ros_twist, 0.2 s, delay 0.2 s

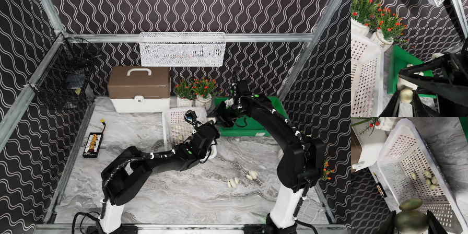R 426 -105 191, 29 57 -77, -41 -65 -63, 42. L 401 -92 194, 90 -36 -23, -9 -69 72, 18. Camera -124 56 884, 63 0 -78, 0 -100 0

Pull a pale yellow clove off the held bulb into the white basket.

right_twist: {linear: {x: -0.006, y: -0.045, z: 0.005}, angular: {x: -0.06, y: -0.02, z: 0.10}}
right_gripper: {position: 0.035}
left_twist: {linear: {x: 0.004, y: 0.109, z: -0.071}, angular: {x: 0.66, y: 0.33, z: -0.22}}
left_gripper: {position: 0.011}
